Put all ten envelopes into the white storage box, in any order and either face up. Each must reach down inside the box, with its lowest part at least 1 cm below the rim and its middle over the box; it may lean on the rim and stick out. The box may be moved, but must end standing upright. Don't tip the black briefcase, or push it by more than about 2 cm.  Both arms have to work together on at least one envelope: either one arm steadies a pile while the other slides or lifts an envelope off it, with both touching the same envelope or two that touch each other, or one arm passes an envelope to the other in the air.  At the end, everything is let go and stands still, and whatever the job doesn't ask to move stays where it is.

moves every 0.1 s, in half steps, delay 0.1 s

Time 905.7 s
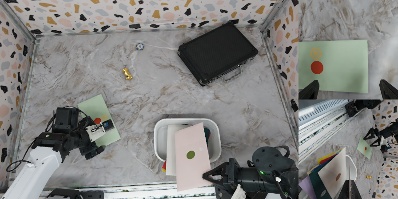C568 R537656255422562506445426539001 L451695295534590526543510410086

R497494505502504506500
R497490505502502506500
R497488505504502507500
R496490501504500505500
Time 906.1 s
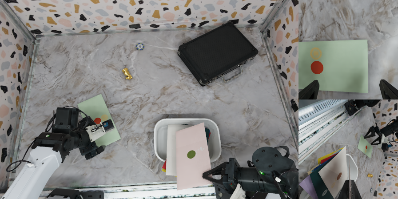C568 R538656256422562507446426540001 L451695295534590526543510410086

R496490499
R498496501
hold
hold
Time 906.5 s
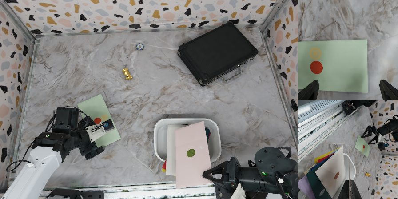C568 R537655256420560508447425540001 L451695295534590526543510410086

hold
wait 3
R500522506 L497500499
R500544513 L496500499503500501500
R499566517
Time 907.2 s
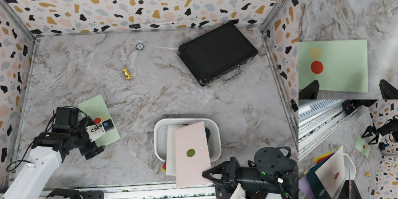C568 R537657257421560509447425540001 L451695295534590526543510410086

R499568515
R496538506502492506534
R494510500504492507534
R492492496504492507522
